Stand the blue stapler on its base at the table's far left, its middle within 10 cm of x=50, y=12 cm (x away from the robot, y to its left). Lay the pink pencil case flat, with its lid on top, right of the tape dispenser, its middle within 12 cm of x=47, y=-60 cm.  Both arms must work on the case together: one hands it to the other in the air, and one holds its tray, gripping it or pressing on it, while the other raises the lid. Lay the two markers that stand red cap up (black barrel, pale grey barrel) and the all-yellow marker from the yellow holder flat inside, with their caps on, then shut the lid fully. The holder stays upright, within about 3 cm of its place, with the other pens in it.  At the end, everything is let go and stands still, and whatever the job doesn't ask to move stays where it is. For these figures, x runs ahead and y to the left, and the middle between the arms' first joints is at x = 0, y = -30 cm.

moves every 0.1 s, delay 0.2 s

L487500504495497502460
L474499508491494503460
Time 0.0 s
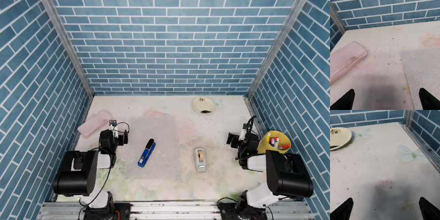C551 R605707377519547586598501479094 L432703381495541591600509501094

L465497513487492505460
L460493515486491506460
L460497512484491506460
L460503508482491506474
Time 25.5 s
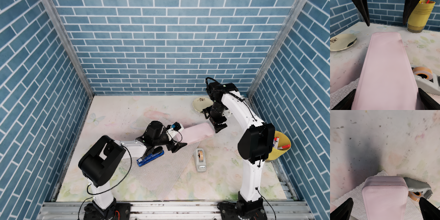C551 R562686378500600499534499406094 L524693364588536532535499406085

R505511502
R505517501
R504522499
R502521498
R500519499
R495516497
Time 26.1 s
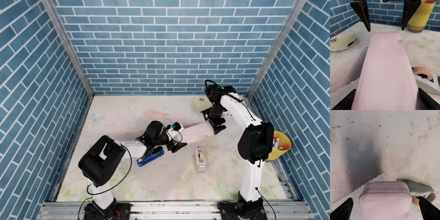C551 R562690378500600498534498406094 L524693364588536532535499406085

R490513495
R486507494
R481502492
R485498493
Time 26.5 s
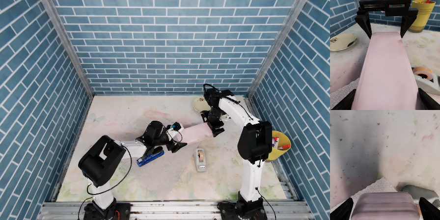C551 R562697378501600497534497406094 L524693364588536532535499406085

R488498492
R491498491
R490498490
R492497491
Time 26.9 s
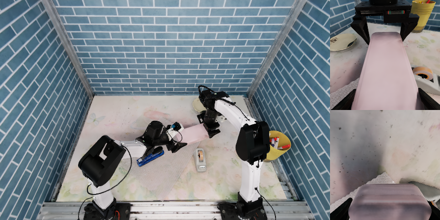C551 R556698377500600498535498406094 L524693364588536532535499406085

R493496492
R494496492
R492496491
R491496491
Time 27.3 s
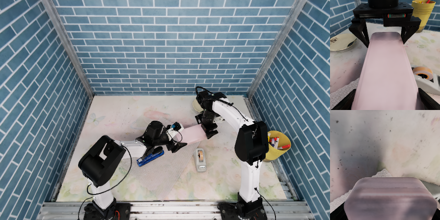C551 R554698377500600498535498406094 L524693364588536532535499406085

R493497491
R496497492
R499497493
R500496494
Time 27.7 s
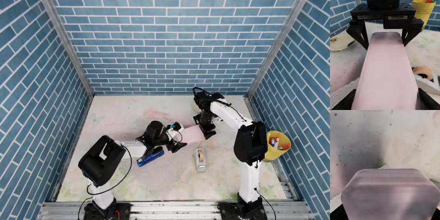C551 R551698376500600499535498406094 L524693364587536532535499406085

R500496494
R500496494
R500495495
R499494497
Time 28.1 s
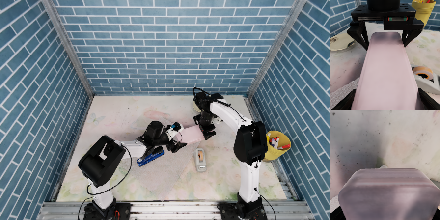C551 R551699375501600498534498406094 L524693364587536532535499406085

R500495498
R500498498
hold
hold
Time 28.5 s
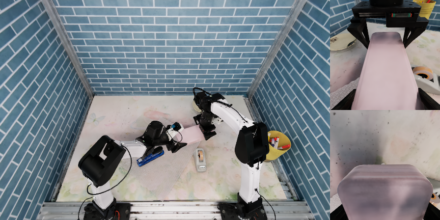C551 R551697374500600499534499406094 L524693364587536532535499406085

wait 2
R500501500499500500492
R500501500499500500492
R500501500499500500484
R500501500499500500484
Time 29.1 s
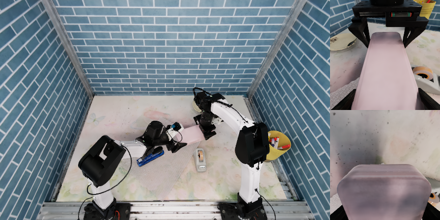C551 R551697374500600499534499406091 L524693364587536532535499406085

R500501500499500500484
R500501500499500500492
R500501500499500500492
R500501500499500500492
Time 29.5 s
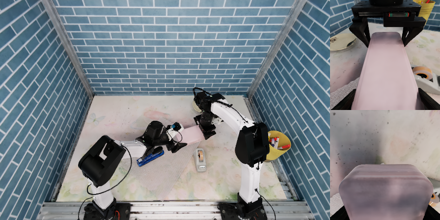C551 R551697374500600499534499406086 L524693364588536532534499406085

hold
hold
hold
hold
hold
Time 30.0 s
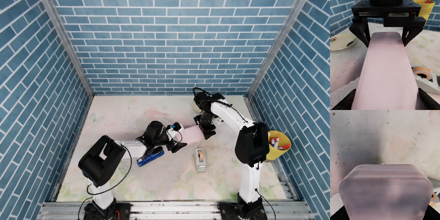C551 R551697374500600499534499406086 L524693363588536532534498406085

hold
L499500501501500500514
L499500501501500500509
L500500501501500500508
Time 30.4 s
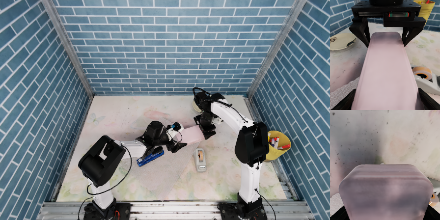C551 R551697374500600499534499406086 L524693363588536532535498406085

hold
hold
hold
hold
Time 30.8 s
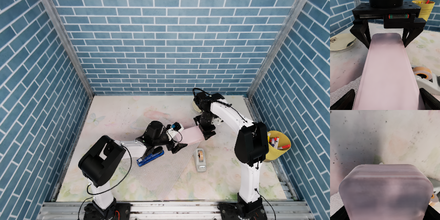C551 R551697374500600497534498406086 L524693364588536532534499406093

hold
R513499507
R527499511
R537499516
R543499518
R540498519501498500490 L508502508499501501500
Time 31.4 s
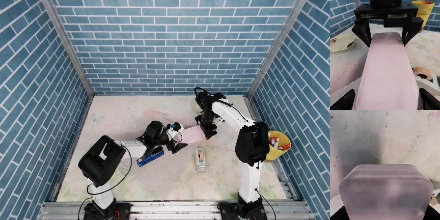C551 R555697375500600497533498406086 L524692364588536532534499406093

R537498519501498499490 L516502516499503502500
R536498519500499499490 L524503524499504503500
R537498517499500499490 L527508525497505504500
R538500517499500499490 L525516521495505505500
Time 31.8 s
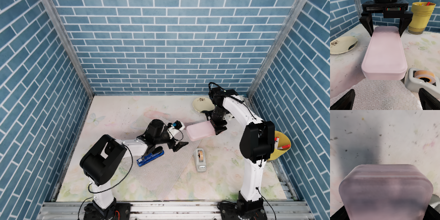C551 R568696382499600500530500405086 L527691367588535532534501406093

R538503516499501499490 L524521518494506505500
R537509516498501499490 L523525517494506505500
R536514516498501499490 L524528516494506505500
R534519516498501499490 L523530515495506505500
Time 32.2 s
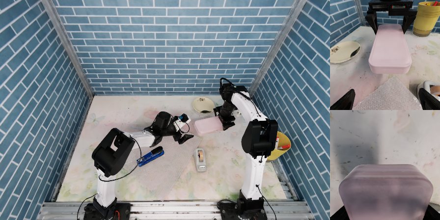C551 R580696389499600501526501403086 L534691377588536530532502405093

R533522515498501499490 L523532514495506505500
R530525515499501499490 L522533512495507504500
R529527517 L522535511495507504500
R524531517501500499490 L523535510495506504500
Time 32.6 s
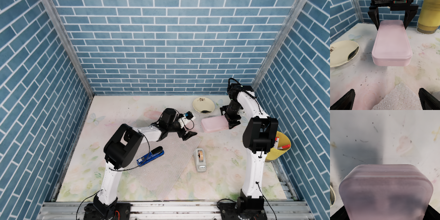C551 R591702394499600499522499402086 L541697384588539527529502404093

R519533518 L522534509495506504500
R512525514 L517527503495505503500
R507521511502498498490 L517525501495504503500
R504518509 L518524500495504502500
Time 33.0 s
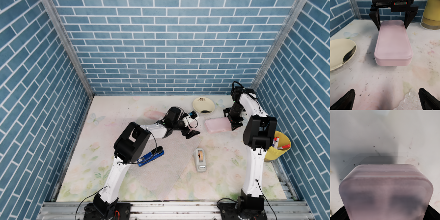C551 R598711398499600497520498402086 L547704389588541524525502403093

R504517507 L520523501496504502500
R504515504 L515522498495503502500
R504514501 L512522497495502503500
R503512500 L511520498495502502500
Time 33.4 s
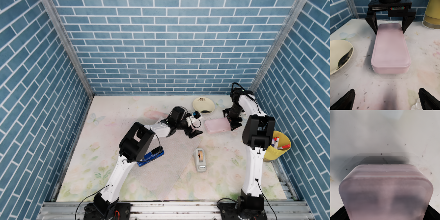C551 R599715401500600499520499402086 L552707391588541522523502403093

R503512498 L511519499496501502500
R503511498 L511520499495501502500
R503512497 L510521498495501503500
R503511498 L510520500495501503500
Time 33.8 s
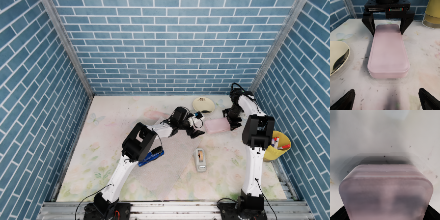C551 R599717401500600500520500402086 L555709392589541521522503403093

R503512498 L509520499495500503500
R503510498 L506519498495500503500
R503510497 L504519497495500503500
R503510496 L503518497495500502500
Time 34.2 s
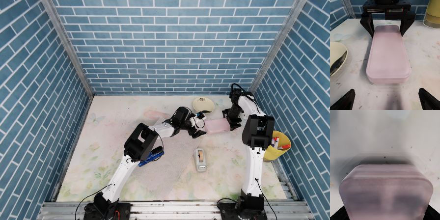C551 R599717402500600501520501402086 L558710392589541521521503402093

R503510496 L502517498495500502500
R503508497 L502517498495500502500
R502505498 L503517498495500502500
R501505498 L502515497496500502500
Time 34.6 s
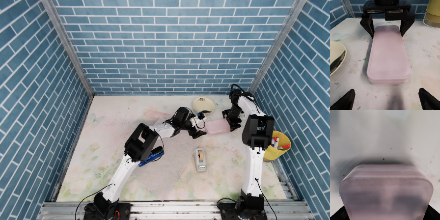C551 R600719401500600500521500402086 L558711392589542521521502402093

R501505497 L501510497497500502500
R500505497 L500503498
R500504497
R500504497 L500497501
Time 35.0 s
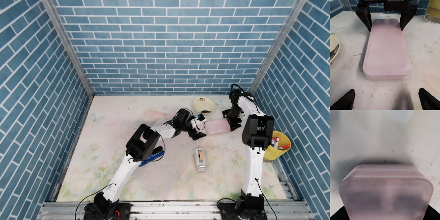C551 R600719402501600501522500402086 L559715392588544519521499402093

R500504497 L500497502
R500504497 L500497502
R500504497 L500497501
R500504497
R500504497
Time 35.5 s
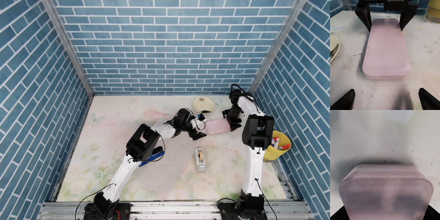C551 R600719402501600501522500402086 L559715392588544519522499402093

R500504497
R500504497499501501514 L503503501
R500504497499501501509 L506507501
R500503497499501501507 L510511502
R499498502 L511516501499499500500
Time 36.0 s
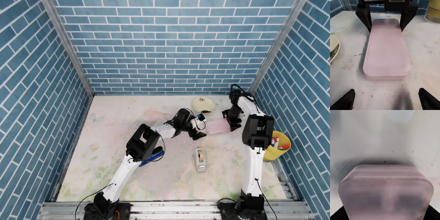C551 R600720401501600500522499402090 L559715392588544519522499402093

R502488504503501500500 L509515499
R505479505505501500500 L505511498
R509468507508502499500 L502504500
R511457508511503499500 L502501501
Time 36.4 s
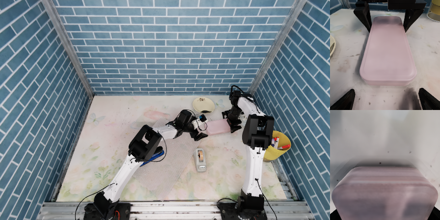C551 R600720400501600499521499402093 L561718392587545519522499402093

R511447509513503498500 L505501502
R510436511516502498500 L508500503
R496438505519501500500 L511501502
R483445497521499502500 L511503500
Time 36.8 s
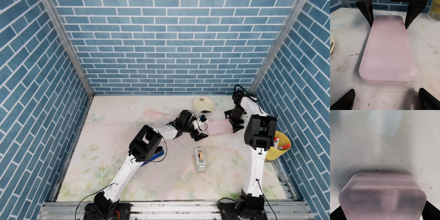C551 R603719400501600500519500402093 L562718392587545519523498403093

R472453491522498504500 L510506499
R469455498525498506500 L509508500
R464460505527497506500 L506509499
R463465507528497507500 L502509499
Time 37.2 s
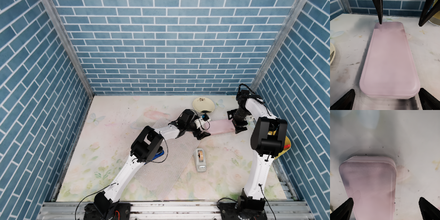C551 R601709392499600509518509402093 L566716394588543520522500403093

R472482512524498506500 L500509498
R482492518520499504500 L500508498
R490492524517500502500 L500507498
R492492524515500502500 L500507498
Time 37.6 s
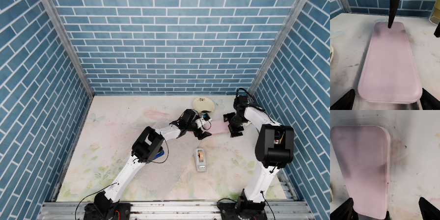C551 R593709387494597522520523405093 L567717394588543520523500403093

R492492524513499501500 L500507498
R492494521511499501500 L500505498
R492496519509499501500 L500502499
R492494516508499501500
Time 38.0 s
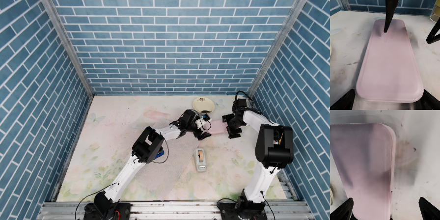C551 R592713389494596528519529406093 L567718394587544520523499403093

R492492517508499501500
R492490519508499501500
R491490520508499501500
R491490521507499502500
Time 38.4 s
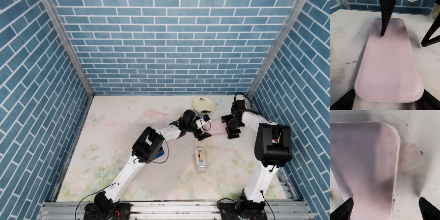C551 R592716390494595529520530407093 L567719393587544520523499403093

R491488521507500501500
R491487520507500501500
R492487518507499501500
R492487517507499501500
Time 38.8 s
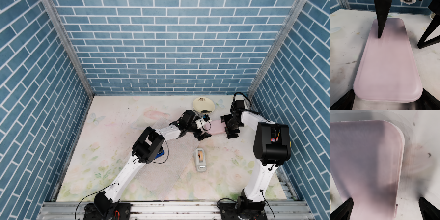C551 R592717392493595530519530407093 L567719393587544520523499403093

R492487517507499501500
R492487517507499501500
R492487517507499501500
R493488515507499501500
R496488511505500501500
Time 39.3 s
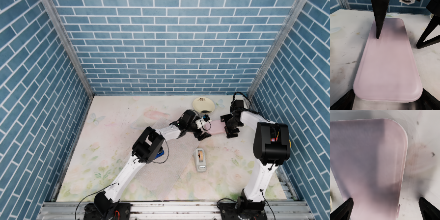C551 R591717393493595530519531407093 L567719393587544520523499403093

R499490507504500501500
R501492504
R501494501
R501495500
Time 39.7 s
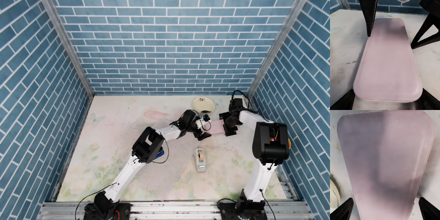C551 R589715396492594534520535409093 L567719393587544520523499403093

R501496499
R502496499
R501496499
R501496499
R501496499
R501497499
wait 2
